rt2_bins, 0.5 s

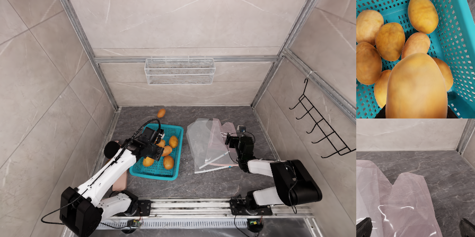R 374 -300 122, 94 -13 -32, -12 -99 5, 92. L 242 176 165, 40 -20 -90, -44 -90 0, 50. Camera -128 60 879, 65 0 -76, -1 -100 -1

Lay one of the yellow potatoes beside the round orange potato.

0 128 128 128 128 128 128 0 186 140 134 126 122 141 132
